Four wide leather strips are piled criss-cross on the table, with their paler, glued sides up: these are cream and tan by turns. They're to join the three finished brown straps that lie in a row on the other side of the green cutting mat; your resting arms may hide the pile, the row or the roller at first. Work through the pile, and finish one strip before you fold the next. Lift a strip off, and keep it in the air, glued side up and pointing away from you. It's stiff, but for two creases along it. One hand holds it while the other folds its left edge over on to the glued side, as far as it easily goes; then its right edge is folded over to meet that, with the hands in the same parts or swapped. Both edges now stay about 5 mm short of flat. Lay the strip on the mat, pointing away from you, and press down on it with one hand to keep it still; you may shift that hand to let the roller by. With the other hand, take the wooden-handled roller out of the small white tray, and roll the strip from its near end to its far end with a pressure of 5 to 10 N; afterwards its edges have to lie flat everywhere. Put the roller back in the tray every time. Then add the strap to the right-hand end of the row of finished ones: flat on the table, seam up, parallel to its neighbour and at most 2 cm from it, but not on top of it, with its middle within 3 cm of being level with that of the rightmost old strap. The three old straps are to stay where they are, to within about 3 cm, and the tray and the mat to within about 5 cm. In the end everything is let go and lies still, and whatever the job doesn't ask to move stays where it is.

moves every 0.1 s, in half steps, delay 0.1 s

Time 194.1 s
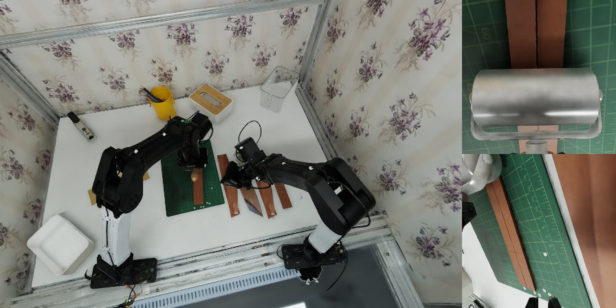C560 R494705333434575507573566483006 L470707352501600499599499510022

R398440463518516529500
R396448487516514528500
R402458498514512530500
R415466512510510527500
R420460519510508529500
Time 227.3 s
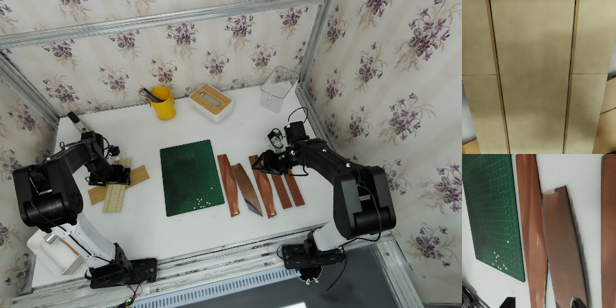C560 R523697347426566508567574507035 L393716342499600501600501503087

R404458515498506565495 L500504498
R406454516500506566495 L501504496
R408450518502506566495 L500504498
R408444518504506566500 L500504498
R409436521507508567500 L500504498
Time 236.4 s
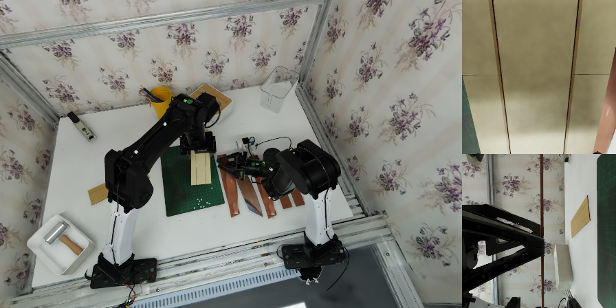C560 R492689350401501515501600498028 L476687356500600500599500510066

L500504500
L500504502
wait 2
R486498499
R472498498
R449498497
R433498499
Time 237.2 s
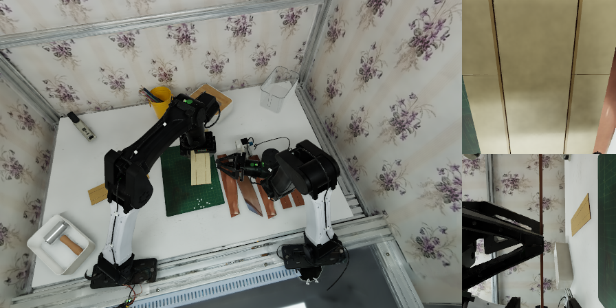C560 R489688348401501513501600499028 L476688356500600500599500510066

R435502508
R444510512497508497500
R468520515495510497500
R484524517493508496500
R492526517495506497500
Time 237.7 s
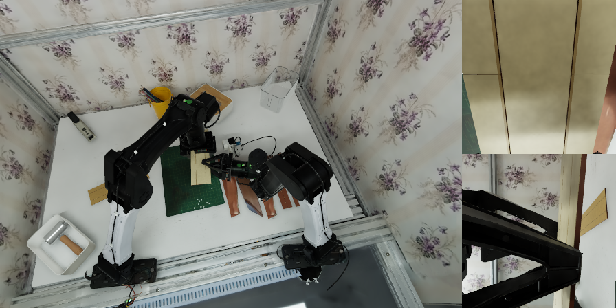C560 R479686346401499513499600501028 L476688356500600500599500510066

R495524515495506497500
R495522513495504497500
R495518513495504497500
R496516509495502497500
R497512505
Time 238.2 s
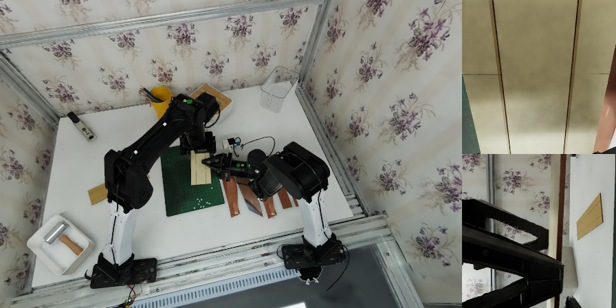C560 R479688348401500515500600500028 L476688356500600500599500510066

R498508502
R500506500
hold
hold
hold
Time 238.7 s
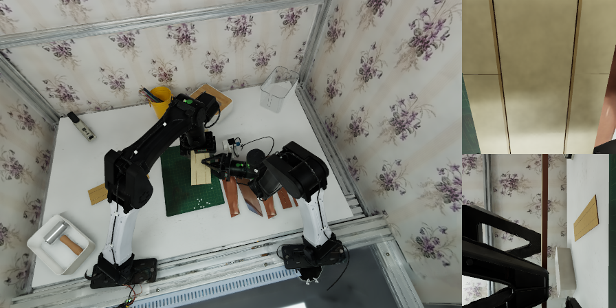C560 R479689349401501515501600499028 L476688356500600500599500510066

R498500500500500500472
R500500500500500500472
R500500500500500500490
hold
hold
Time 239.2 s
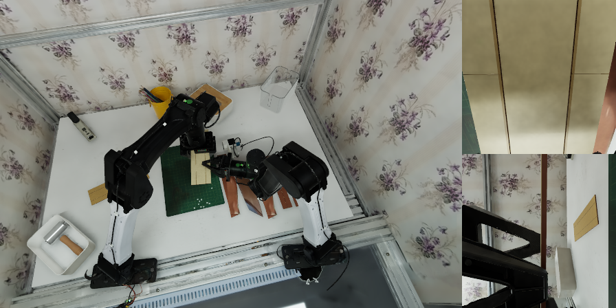C560 R479689349401501515501600499002 L476688356500600500599500510066

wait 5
L502502500500500500523
L502502500500500500523
L500502500500500500514
hold
hold
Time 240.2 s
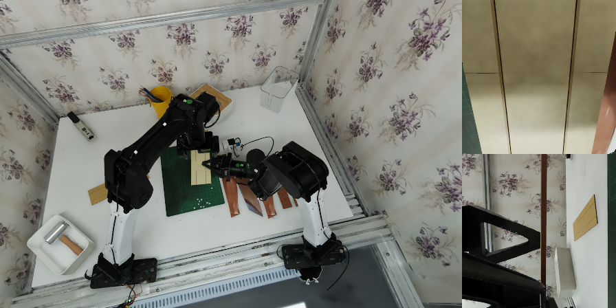C560 R479689349401502515501600498002 L476688356500600500599500510088

hold
L500494500501498494500
L498488500502498490500
L498488498506496473500
R500496500 L495486495509494459500
R503496503 L498472502519492445500
R507492506 L510460512525492434500
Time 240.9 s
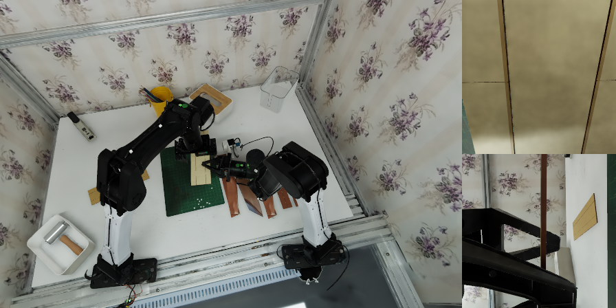C560 R478689348401502515501600498002 L473691354513599499598488514088

R510490508 L522458521528494430500
R512488511 L523462528528494428500
R517484514 L524464530528494428500
R519480515 L530462529529496427500
R519474515 L536452531531496425500
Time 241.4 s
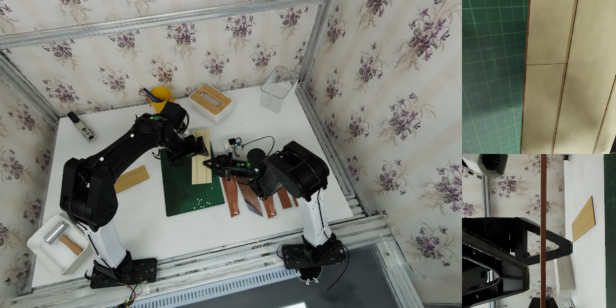C560 R480690350401503516502600497002 L472692355547588510586452519088

R520470513 L538444531533494425500
R518464512505498503499 L536440531533494425500
R518464512505498503499 L534434530534494423500
R516464510505496503499 L530432529534494423495
R516466510505496503499 L528428529534494423495
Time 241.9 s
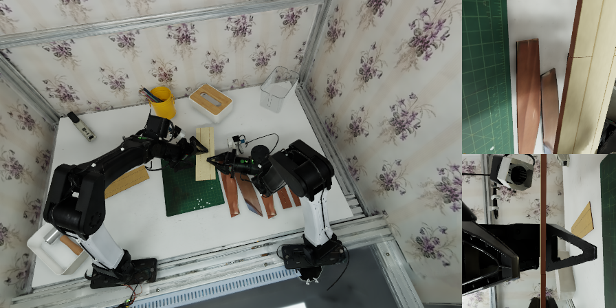C560 R483688352401503517502600496002 L475693357575562522559421520087

R514466509505496503499 L525424526536494424493
R510468508505498503499 L521420525538496422493
R509468506505498503499 L516426520537496424493
R505470503505498503499 L509436514535496428493
R505472503505498503499 L506438508532498440493
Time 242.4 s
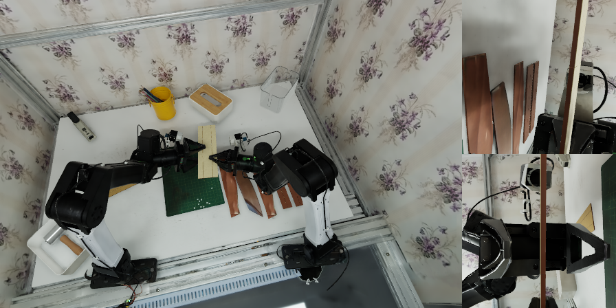C560 R485687354401503516502600496002 L478691361590526534522404515074

R505472503505498503499 L502432500532500450493
R505472503507498504499 L501430496530502466493
R505472503507498504499 L499432494528502477493
R503474503507498504499 L498444491522502486493
R502484500 L498462491514502491493
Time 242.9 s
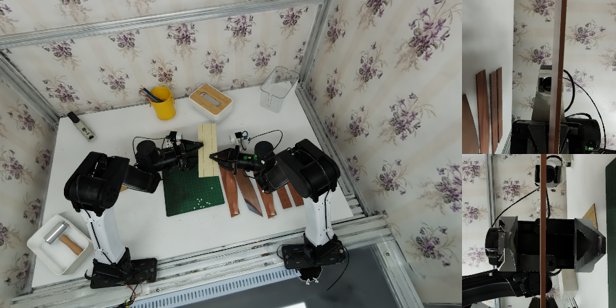C560 R485684354401501516501600498002 L478686362593505538503400506062

R500496500 L498476489512504494493
L496482489509502496493
L498486491507502497493
L497490495504502499493
L498490498504500499493
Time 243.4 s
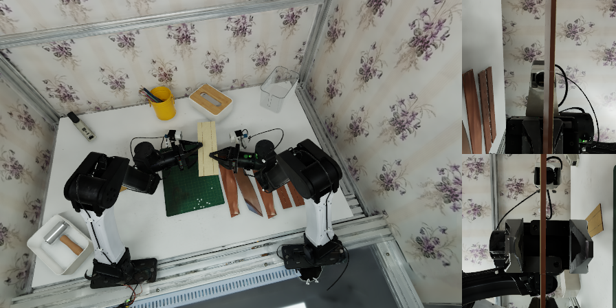C560 R485683354401501515501600499002 L478684361593501537500400503049

L500492500504500501493
L500494500502500500493
L500496500502500500493
L500496500502500500493
L500496500502500500493
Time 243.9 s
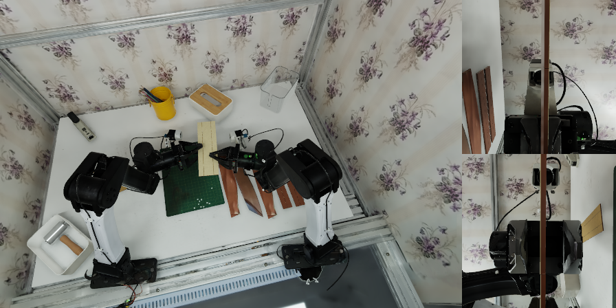C560 R485683354401501515501600499002 L478684361593501536500400502036

L500496500502500500493
L500496500502500500494
hold
hold
hold
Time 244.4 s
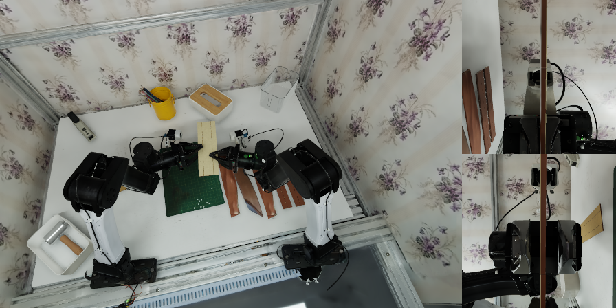C560 R485683354401501515501600499002 L478683361593501536500400501028

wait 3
L496498501
L492494500
L474494498
L460498495
L459510493
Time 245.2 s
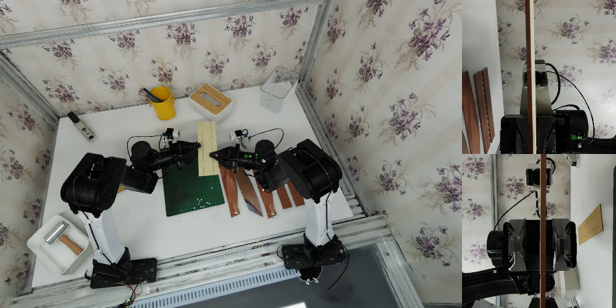C560 R485683354401501515501600499002 L474682361593500537500400500028

L467518493
L483526492
L494536492
L499548494
L503556497
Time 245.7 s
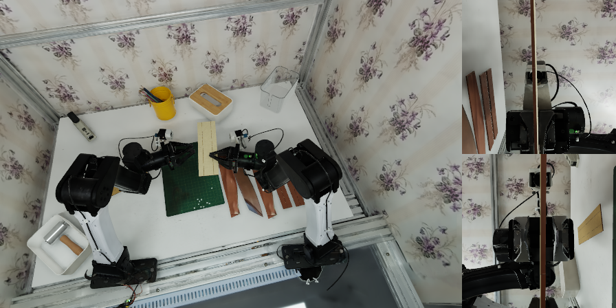C560 R485683354401501515501600499002 L470684361593500537500400500028

L511544498
L518530500
L524518501
L530512505
L527508506
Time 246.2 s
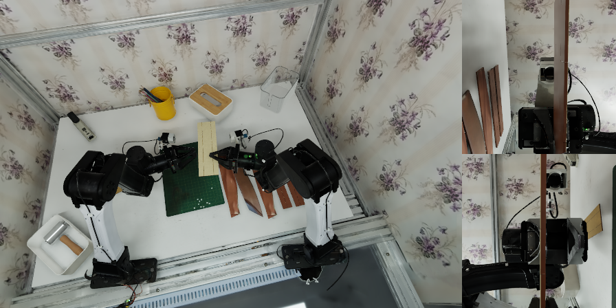C560 R485684354401501515501600499002 L472688360594500535500400501028

L522502511
L513504513
L510504512
L506504512
L506502512
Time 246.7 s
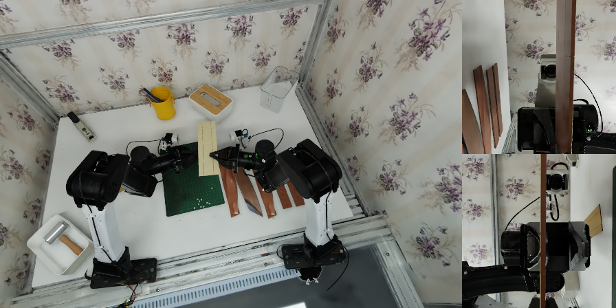C560 R485683354401501515501600499002 L474688360594501535500400501028

L506504510
L504504509
L503504505
L501506504
L500508502
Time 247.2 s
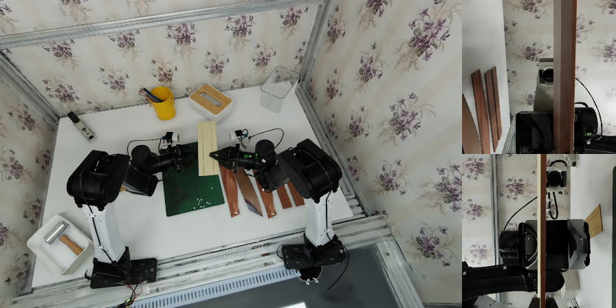C560 R485683354401501515501600499002 L475687361593500536500400500028

L500508500
L500506498
L500506498
L500504498
hold
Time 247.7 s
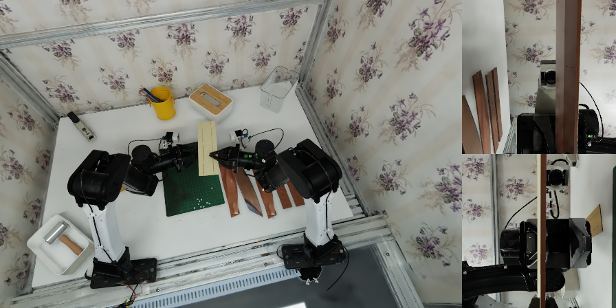C560 R485683354401501515501600499002 L475688361593501537500400501028

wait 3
L500492498
L500484498
L500478498
L500472498
L500466498
L502462498
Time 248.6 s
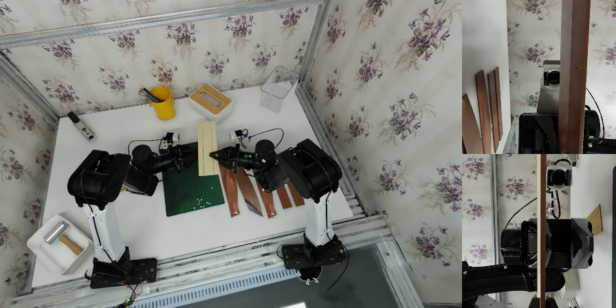C560 R485683354401501515501600499002 L475688361593501537500400502028

L504468499
L504472499
L504470499
L502470498
L502470500
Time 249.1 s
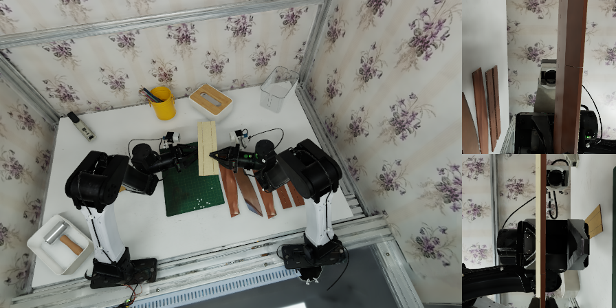C560 R485683354401501515501600499002 L476687361593502536501400504028

L502470500
L500470500
L500472500506500499500
L500478500
R500504498 L500486500
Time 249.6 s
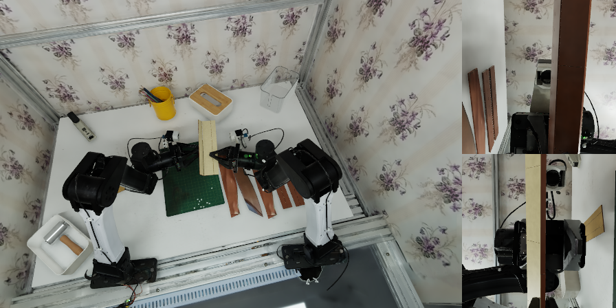C560 R485683354401500515500600500002 L476684361593502537501400503028

R500504498 L500496500
hold
L500504500
L500504500
L500504502
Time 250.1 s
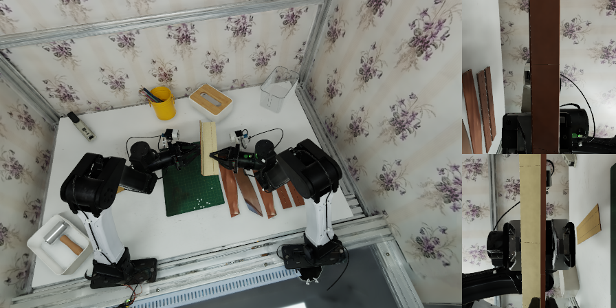C560 R485684354401502515501600498002 L476683361593501537500400501028

R500496500 L500504502
R500496500 L500504502
R500496500 L500504502
R500494500 L500504500
R500496500 L500504500
R500496500 L500506500
R500496500 L500504500
L500506500
L500504500
L500504500
L500504500
L500504500
L506506501496500499500
L512508501494500501500
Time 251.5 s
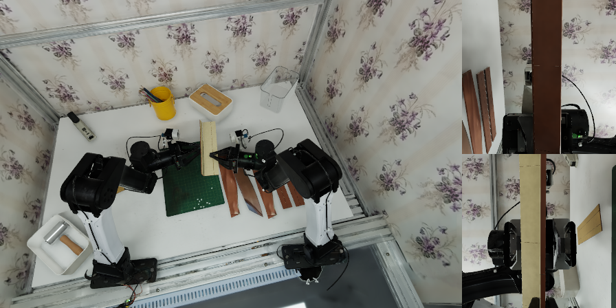C560 R485684354401501515501600499002 L476683361593501537500400501028

L516508502494500501500
L520508502494500501500
L520512500491500502500
L518516500489500502500
L516520502485500503500
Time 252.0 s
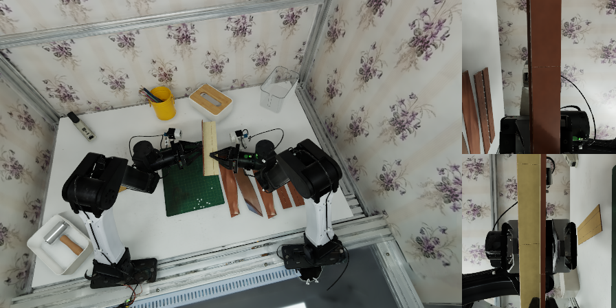C560 R485684354401501515501600499002 L479682362593501537501400501028

L516522502485500503500
L514528501483500504500
L512530501481498504500
L508534500478498505500
L506538499476498505500
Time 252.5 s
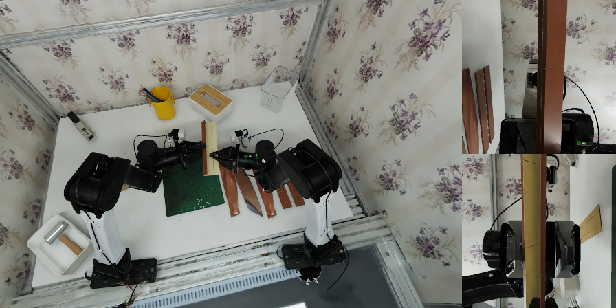C560 R485684354401501515501600499002 L481684362593503536502400505028

L504536499476498505500
L502536498478498505500
L500532498481498504500
L500530498483498504500
R500494500 L500528498483498504500
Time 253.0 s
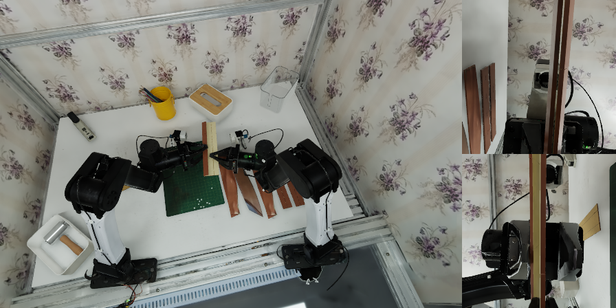C560 R485684354401502515501600498002 L482685362593506536503400509028

R500494500 L500526498485498503500
R500494500 L498516500491498502500
R500494500 L498504500500498500500
R500494500 L496494499505498497500
R500494500 L492486500511498496500
L490486500511498496500
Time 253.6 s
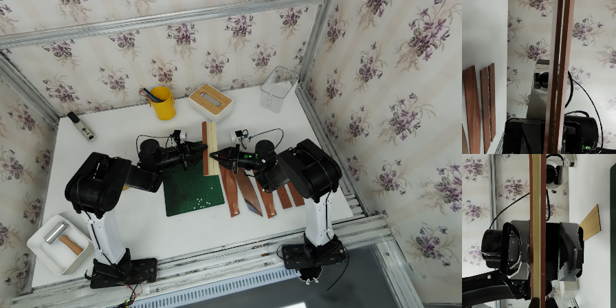C560 R485684354401501516501600499002 L482684362593505536502400507028

L486488499511498496500
R500504500 L488492497507500497500
R500506500 L491496496
R500506500 L491500496
R500506500 L491500496
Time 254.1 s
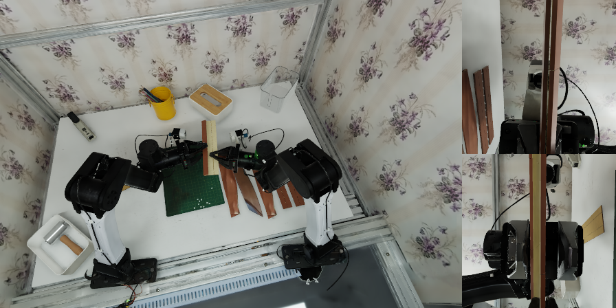C560 R485683354401500516500600500002 L482683362593503536501400504028

R500506500 L493500496
R500506500 L493500496
R500504500 L497502497
L499502496
hold
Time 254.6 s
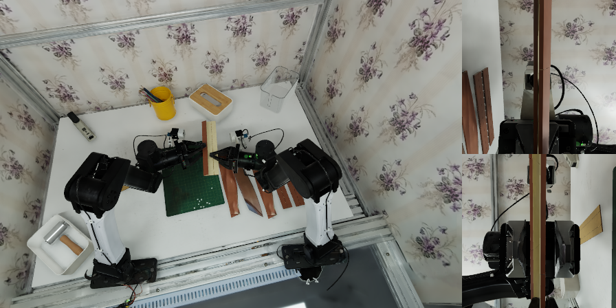C560 R485684354401501516501600499002 L481683362593502537501400503028

hold
hold
hold
hold
L500500500500500500472
L500500500500498500472
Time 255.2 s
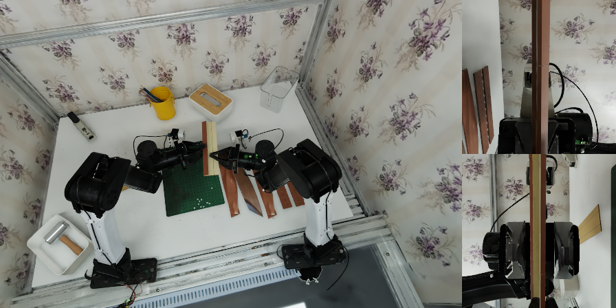C560 R485684354401501516501600499002 L481683361593502536501400503011

L500500500500498500489
hold
hold
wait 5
R500498500500500500525
R500498500500500500525
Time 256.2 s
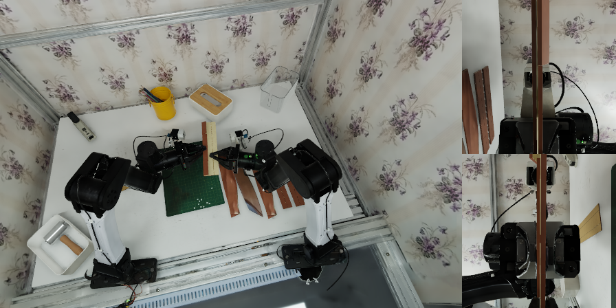C560 R485684354401501515501600498008 L481683361593502536501400503005

R500498500500500500517
L502496502
L502496502
L499496504
R516500502 L499494504
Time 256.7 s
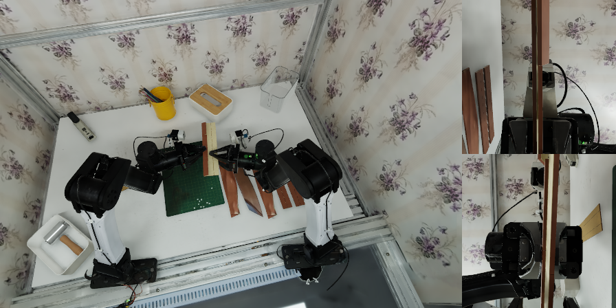C560 R485683354401501515501600499025 L481684361593502537501400504005

R532500503 L500494502
R548502505 L502494502
R556502506 L502494502
R547508502 L502494502
R536512496 L500494502
R522524493 L500494502
